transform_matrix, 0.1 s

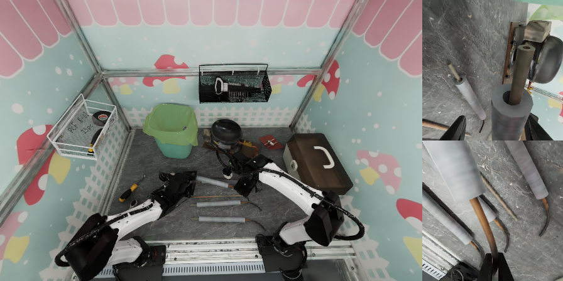R 210 -152 138, 5 5 -100, 74 -67 0, 5. L 298 69 120, 72 -44 -54, 51 -20 84, 59. Camera -108 29 908, 63 -6 -77, -8 -100 2
right matrix: 0.668 0.742 0.050 0.210 0.741 -0.670 0.051 -0.152 0.072 0.003 -0.997 0.138; gripper: 0.005
left matrix: 0.478 0.509 0.716 0.298 0.875 -0.198 -0.443 0.069 -0.084 0.837 -0.540 0.120; gripper: 0.059

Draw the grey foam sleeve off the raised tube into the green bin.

right matrix: 0.668 0.742 0.050 0.209 0.741 -0.670 0.051 -0.153 0.071 0.003 -0.997 0.138; gripper: 0.000
left matrix: 0.487 0.487 0.726 0.306 0.869 -0.183 -0.460 0.064 -0.091 0.854 -0.512 0.124; gripper: 0.040
